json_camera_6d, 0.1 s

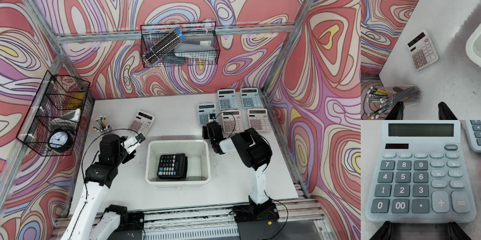R 174 43 1154, -5 -38 92, 100 -7 3, 55. L -229 97 860, 10 -33 94, 58 79 21, 35. Camera 997, -2 -56 -83
{"right": {"position": [0.174, 0.043, 1.154], "rotation": [-0.059, -0.921, -0.385, 0.997, -0.074, 0.025], "gripper": 0.055}, "left": {"position": [-0.229, 0.097, 0.860], "rotation": [0.811, -0.519, -0.269, 0.576, 0.789, 0.215], "gripper": 0.035}}

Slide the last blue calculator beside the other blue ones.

{"right": {"position": [0.172, 0.010, 1.179], "rotation": [-0.063, -0.918, -0.392, 0.997, -0.074, 0.014], "gripper": 0.057}, "left": {"position": [-0.229, 0.097, 0.860], "rotation": [0.810, -0.520, -0.270, 0.577, 0.788, 0.215], "gripper": 0.036}}
